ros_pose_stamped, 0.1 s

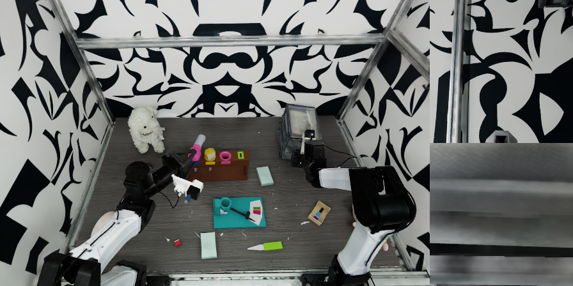R 474 -293 78, 81 -10 -57, -12 -99 0, 33. L 324 132 265, 66 -75 -1, 3 4 -100, 40. Camera -124 68 889, 63 -1 -78, -1 -100 0
right_pose: {position: {x: 0.4737, y: -0.2928, z: 0.0777}, orientation: {x: 0.885, y: -0.052, z: 0.461, w: 0.028}}
right_gripper: {position: 0.0333}
left_pose: {position: {x: 0.3236, y: 0.1322, z: 0.2652}, orientation: {x: -0.235, y: 0.671, z: -0.653, w: 0.262}}
left_gripper: {position: 0.0399}

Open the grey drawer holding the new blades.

right_pose: {position: {x: 0.4754, y: -0.2949, z: 0.0887}, orientation: {x: 0.877, y: -0.058, z: 0.476, w: 0.029}}
right_gripper: {position: 0.0345}
left_pose: {position: {x: 0.3235, y: 0.1324, z: 0.2651}, orientation: {x: -0.235, y: 0.671, z: -0.652, w: 0.262}}
left_gripper: {position: 0.0000}
